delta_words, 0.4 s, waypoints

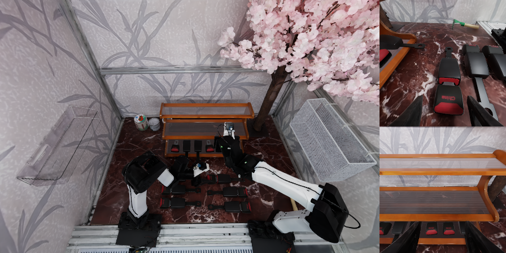R 161 648 469, 1 35 94, 100 0 -1, 66. L 88 853 352, 93 36 8, 9 -2 -100, 61. Camera 905, -1 77 63, 100 1 0

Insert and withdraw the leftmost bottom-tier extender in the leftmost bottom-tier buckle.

R left 45 down 35 away 4 tipaway 3 cw 2 tipleft 3 close 1 L left 100 up 23 away 77 ccw 34
